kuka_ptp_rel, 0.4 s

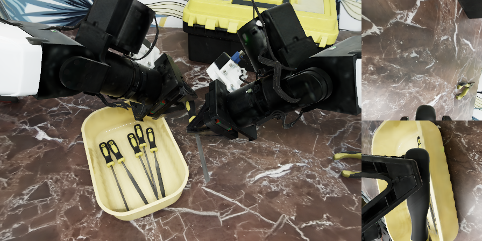R joints 34 87 54 -21 -31 41, 262 -22 123, 12 72 -69, 11 -70 -71, 3. L joints -39 93 62 -14 13 -62, 319 -5 134, 37 -62 -69, 14 -69 70, 30. Camera -9 -10 481, 63 3 -78, 3 -100 -1

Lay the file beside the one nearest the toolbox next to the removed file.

R: PTP_REL {A1 0.18, A2 2.23, A3 4.09, A4 -8.20, A5 8.95, A6 -3.06}
R: GRIP(0.0)
L: PTP_REL {A1 -0.35, A2 -1.01, A3 5.41, A4 -14.60, A5 -5.22, A6 1.90}
L: GRIP(36.5)
